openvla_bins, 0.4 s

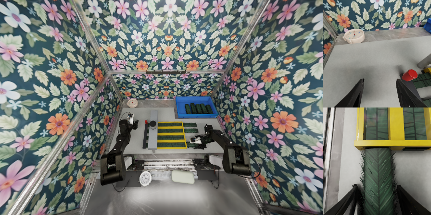R 298 333 842, -52 55 65, -2 -77 64, 64. L -256 125 885, 14 -40 90, 99 11 -10, 55. Camera 898, 0 -63 -77

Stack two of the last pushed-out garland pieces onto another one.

128 129 129 128 128 128 126 128 128 128 128 128 128 156
